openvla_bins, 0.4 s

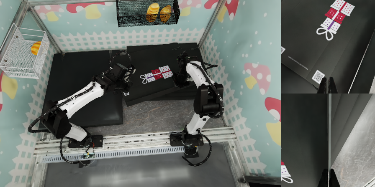R 236 -45 987, -8 47 88, 36 83 -42, 2. L -68 -59 911, 39 -6 92, 79 54 -30, 0. Camera 965, 1 -46 -89

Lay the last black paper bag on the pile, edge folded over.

133 108 142 114 141 143 0 163 122 135 133 137 139 1
